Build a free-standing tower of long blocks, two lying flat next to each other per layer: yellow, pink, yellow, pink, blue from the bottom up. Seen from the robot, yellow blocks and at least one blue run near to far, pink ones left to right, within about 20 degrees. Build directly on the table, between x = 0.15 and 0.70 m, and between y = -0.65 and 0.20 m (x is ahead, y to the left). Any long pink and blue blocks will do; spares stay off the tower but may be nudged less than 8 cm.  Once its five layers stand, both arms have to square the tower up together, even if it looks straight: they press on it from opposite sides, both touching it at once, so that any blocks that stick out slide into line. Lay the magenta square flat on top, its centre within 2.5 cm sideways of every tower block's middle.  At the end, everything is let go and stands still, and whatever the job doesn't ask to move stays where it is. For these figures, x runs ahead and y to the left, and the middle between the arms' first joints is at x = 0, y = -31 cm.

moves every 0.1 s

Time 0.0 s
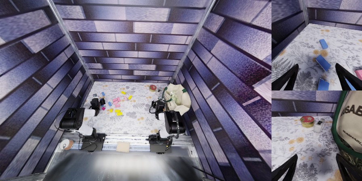C551 R565705376518545588598493483094 L394706380473545585595500530094

L507497496494500499488
L514495492489501497488
L525492488485500496494
L532492484483500495500
L535501477479499496500
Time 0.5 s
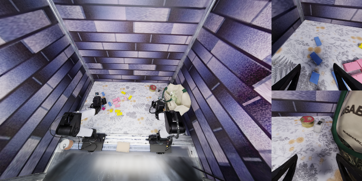C551 R565705376518545588598493483094 L403703378478556580597500526083

L532510470476498496500
L531511468476497497500
L530509468477496497500
L529506469478496497500
L529506470478496497500
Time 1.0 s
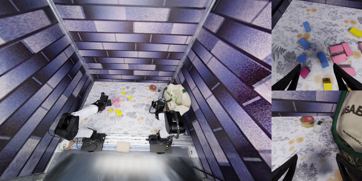C551 R565705376518545588598493483094 L419704369484575564597501523083

L528508469477496497500
L529511468477497498500
L530511467477497497500
L532510467477498496500
L533509468477498496500
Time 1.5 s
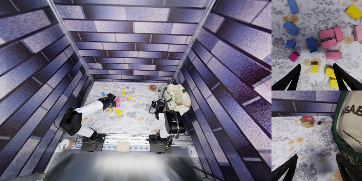C551 R565705376518545588598493483094 L433706361489589544598502522083

L533509468477499496500
L533509468477499496500
L531509468478499496500
L520507474483498498500
L517506476485498498500
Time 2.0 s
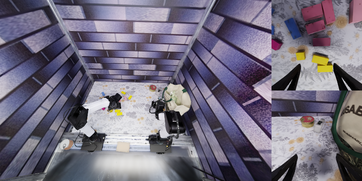C551 R565705376518545588598493483094 L447709353495597524598500520083

L514506478486499499500
L516506480486499499500
L515505482488500499500
L508503485491499500500
L505503487491500500500
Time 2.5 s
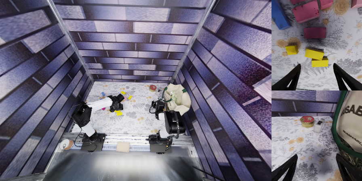C551 R565705376518545588598493483094 L453711349499599513598499520083

L504503489491500501500
L505504489491500500500
L505505489491500500500
L504505488490500500500
L505505488490500501500
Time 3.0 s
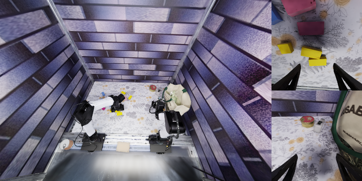C551 R565705376518545588598493483094 L455713347501600505598498520083

L503503489492500501500
L500501490494500502500
L498499491495500502500
L498499492496500502500
L498499492496500503500
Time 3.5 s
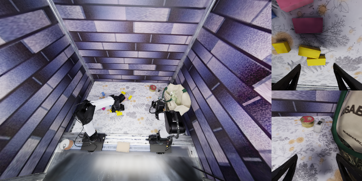C551 R565705376518545588598493483094 L456714346502600502598498520083

L498499493496500503500
L498499494497500502500
L497500495
L497500496
L498500498
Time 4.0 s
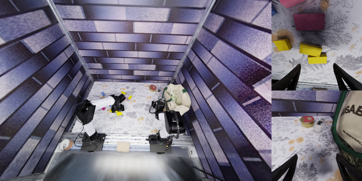C551 R565705376518545588598493483094 L456714345500600499598500520083

hold
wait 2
L502500497
L503500493500499500500
L504500492
L503500491
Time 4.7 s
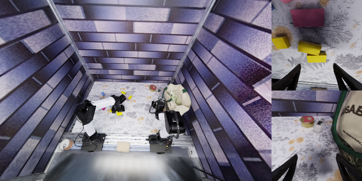C551 R565705376518545588598493483094 L457714343500600499598501520083

L501507494
L499513497
L500515499
L501512502
L502512503
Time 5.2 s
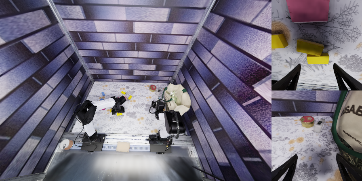C551 R565705376518545588598493483094 L457717342499600498598501520083

L502513503
L501514502
L501514501
L500514501
L501514501
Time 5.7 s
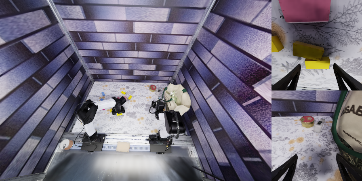C551 R565705376518545588598493483094 L457720342500600499598501520083

L501511501
L501508501
L501506501
L500505500
L500505500
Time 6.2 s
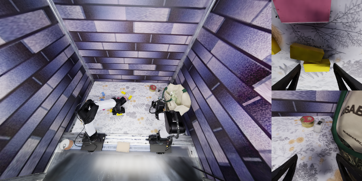C551 R565705376518545588598493483094 L457722342500600499598500521083

L499505500
L500503500
hold
hold
hold
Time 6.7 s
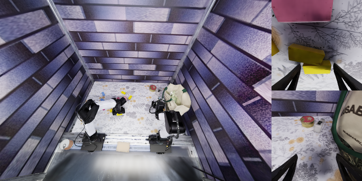C551 R565705376518545588598493483094 L457723342500600499598500521083

L500500500500500500468
L500500500500500500468
L500500500500500500483
L500500500500500501493
L499500500500500501493
L499500500500500500493
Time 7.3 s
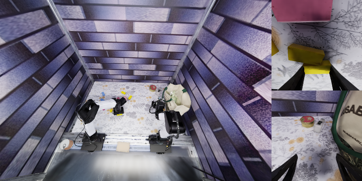C551 R565705376518545588598493483094 L457723342500600499598500521058

L499490500500500500460
L499480500
L499469500
L501459502
L509462510502506499490
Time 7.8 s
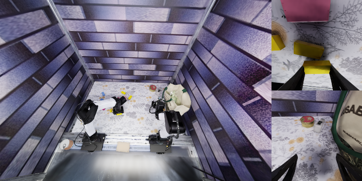C551 R565705376518545588598493483094 L457718342499600498598501520058

L514471515502513499490
L518482518501520500490
L518492518500526501490
L517496518499529502490
L518495519499530501490
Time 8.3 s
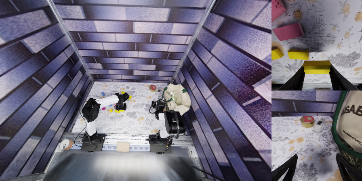C551 R565705376518545588598493483094 L465713350500600499600500498058

L520494521500531501490
L520495521500532500490
L520497520500532501490
L519498520500532501490
L519499520500532501490
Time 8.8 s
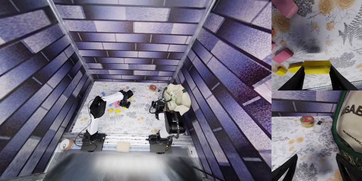C551 R565705376518545588598493483094 L474714358500600499593500464058

L519500519500532501490
L512499512500524501490
L509503509500523501490
L506505507499521501490
L508507510500521500490
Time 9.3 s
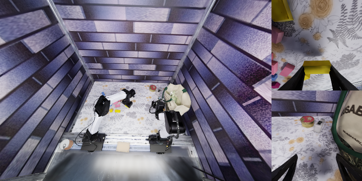C551 R565705376518545588598493483094 L478717363500600498580499440058

L507504509500516500490
L504500505501534500490
L503495504501553499490
L502494503501569499490
L502494503501578499490
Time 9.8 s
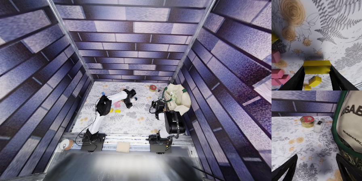C551 R565705376518545588598493483094 L479718364499600498541498409058

L502498503501559499490
L503501503501538499490
L503504503501520499490
L503506503501511498490
L502509502500507499490
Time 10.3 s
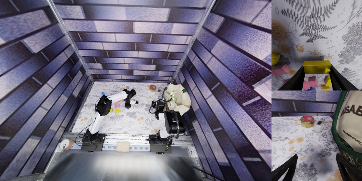C551 R565705376518545588598493483094 L478719365498600499504499400058

L501511501500505499490
L502508501500504499490
L502506501500503499490
L502503502
L502502502
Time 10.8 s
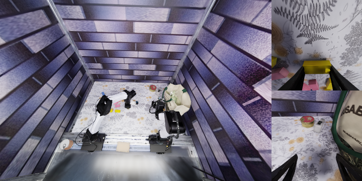C551 R565705376518545588598493483094 L478721365498600499502499400058

L502502501
L502502501
L502501501
hold
hold
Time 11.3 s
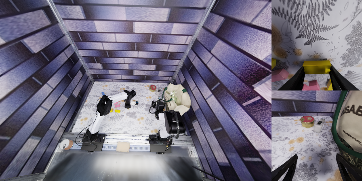C551 R565705376518545588598493483094 L478722365498600499500499400058

hold
hold
L500501500500500499504
L500503499
L499503499500500499527
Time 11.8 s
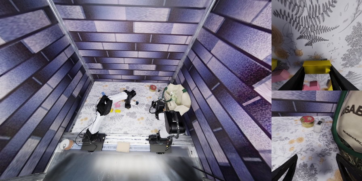C551 R565705376518545588598493483094 L479722365499600499499499400063

L498502498500500500527
L499499499500499500516
L499497499
L499488499
L499480499
L499469499
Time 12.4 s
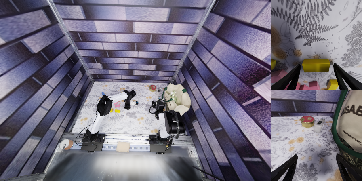C551 R565705376518545588598493483094 L478722365499600499499499400084

L499460500
L494464510502493498500
L487471520504487497500
L482478528505482496500
L479480535507477495500
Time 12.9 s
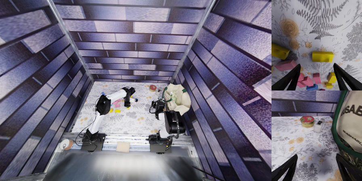C551 R565705376518545588598493483094 L476715370500600501508501400084

L482480539508475493500
L486482540510475492500
L488483542510475491500
L488485542510475491500
L488485544510474490500
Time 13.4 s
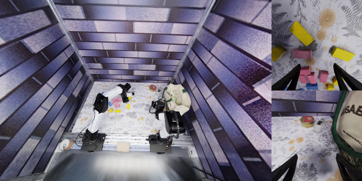C551 R565705376518545588598493483094 L469713384506599510536507407084

L487489544509474489500
L487493543508475489500
L487496543507475489500
L488497543507475488500
L489496542507476488500
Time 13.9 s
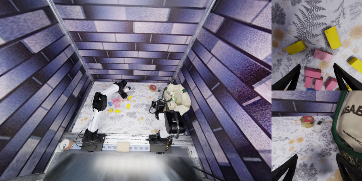C551 R565705376518545588598493483094 L464713398512597519562508422084

L493494532506481490500
L495494530506483491500
L496495527505485491500
L496496527505486491500
L494496525504487492500
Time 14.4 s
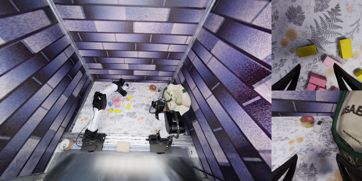C551 R565705376518545588598493483094 L461714406516595525575504434084

L494497522504488493500
L497497520505489493500
L498498518505490494500
L498500516504490494500
L496503514503490495500
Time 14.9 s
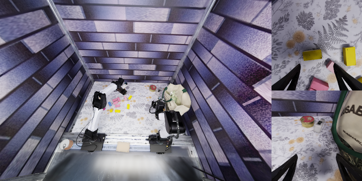C551 R565705376518545588598493483094 L461713411519593530581502442084

L494505513502490495500
L495505511502492496500
L495504508501494497500
L497502506501496498500
L497502505501497498500
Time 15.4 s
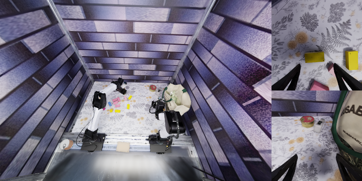C551 R565705376518545588598493483094 L460714413520593532584500446084

L497501505501497498500
L497501505501497498500
L497501504501497499500
L498501502
hold
